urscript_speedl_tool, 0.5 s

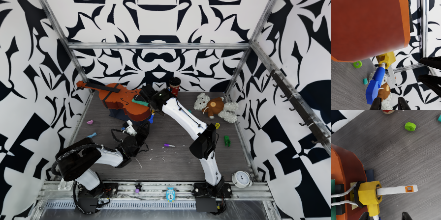R -22 653 529, 6 81 58, 85 27 -45, 30. L -94 718 456, 35 0 93, 28 -95 -11, 15. Camera 897, 1 79 61, 100 -1 0

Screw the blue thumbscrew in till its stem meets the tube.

speedl(in_tool([0.000, 0.000, 0.000, 0.00, 0.00, 0.00]), a=5) # right
rq_move(169) # right
speedl(in_tool([0.002, -0.001, -0.001, 0.00, 0.00, 0.00]), a=5) # left
rq_move(63) # left
